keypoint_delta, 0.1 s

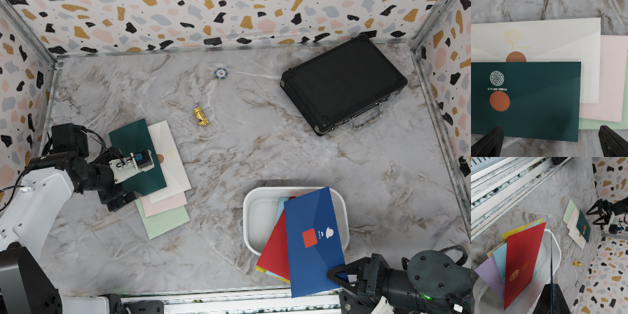R 177 610 22, -75 64 19, -56 -75 34, 1. L -255 762 251, 36 90 25, 40 9 -91, 86. Camera 828, 0 93 38, 100 0 0

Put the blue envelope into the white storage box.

R500511503496496499501503496 L500500500502501496498500504
